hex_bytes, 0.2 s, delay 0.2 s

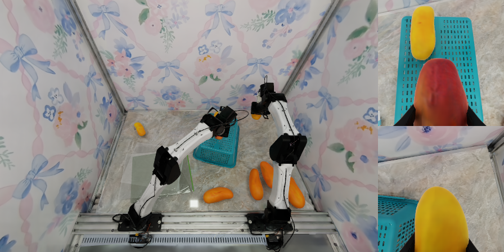R 415 695 678, 10 86 51, 99 -2 -17, 44. L 168 680 524, 25 79 55, 95 -8 -31, 47. Camera 882, 0 78 63, 100 0 0

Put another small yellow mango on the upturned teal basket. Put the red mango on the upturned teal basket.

8008008008008008009237F48578137FC8197F38A3
